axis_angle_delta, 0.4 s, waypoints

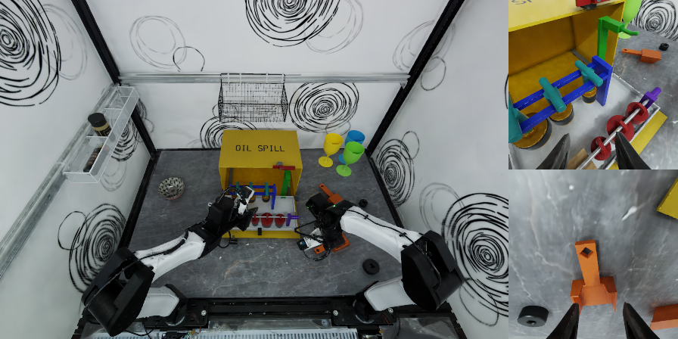R 226 -223 71, 13 -18 -97, 94 33 6, 44. L 315 64 161, 69 -58 -44, -64 -76 0, 43. Camera -119 63 901, 64 -2 -77, -1 -100 1

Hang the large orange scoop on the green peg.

right position: -0.9 -0.2 -1.1; rotation: -0.56 0.43 0.71 6.3; gripper: 4.5
left position: -0.4 -0.5 0.3; rotation: -0.28 -0.29 -0.92 2.8; gripper: 4.3
